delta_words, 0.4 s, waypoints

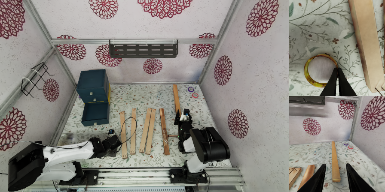R 254 729 464, 16 7 98, 99 -1 -16, 50. L -206 849 259, 2 95 32, 99 1 -11, 2. Camera 872, 0 77 64, 100 0 0

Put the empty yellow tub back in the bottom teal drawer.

R right 0 close 1 L left 5 up 51 away 12 ccw 2 close 2
